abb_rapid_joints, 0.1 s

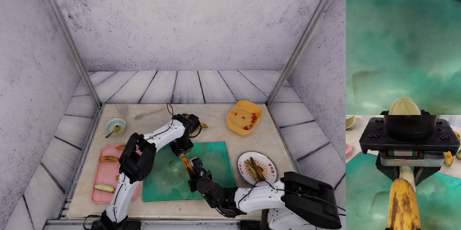R joints 70 85 26 32 40 18, 224 -12 120, 84 41 -36, 44 -90 1, 16. L joints -41 127 107 -70 0 -65, 327 31 73, 0 2 -100, 43 -90 -1, 24. Camera -133 63 888, 66 1 -75, 0 -100 -1
T_ROB_R: MoveAbsJ [69.9,85.4,25.6,32.1,39.9,17.7], vmax, fine, tool0;
T_ROB_R: g_MoveTo 15.8;
T_ROB_L: MoveAbsJ [-40.7,127.2,106.7,-70.2,0.0,-65.2], vmax, fine, tool0;
T_ROB_L: g_MoveTo 23.8;

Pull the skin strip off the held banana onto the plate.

T_ROB_R: MoveAbsJ [69.7,65.6,16.9,15.0,43.8,23.8], vmax, fine, tool0;
T_ROB_R: g_MoveTo 14.0;
T_ROB_L: MoveAbsJ [-41.0,127.3,107.1,-70.2,0.6,-65.1], vmax, fine, tool0;
T_ROB_L: g_MoveTo 22.8;
